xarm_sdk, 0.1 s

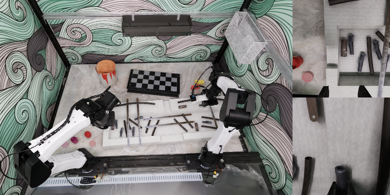R 319 -359 70, 0 8 -100, 100 5 1, 12. L 183 198 156, 28 1 -96, 5 -100 0, 36. Camera -180 21 918, 55 -3 -83, -4 -100 1
right.set_servo_cartesian([319.1, -359.4, 70.5, 179.5, -4.7, 93.0])
right.set_gripper_position(107)
left.set_servo_cartesian([182.8, 198.2, 156.2, 179.9, -16.5, 2.6])
left.set_gripper_position(327)

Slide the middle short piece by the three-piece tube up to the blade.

right.set_servo_cartesian([320.9, -363.6, 71.5, 179.2, -4.6, 92.4])
right.set_gripper_position(0)
left.set_servo_cartesian([182.8, 198.1, 156.2, 179.8, -16.4, 2.6])
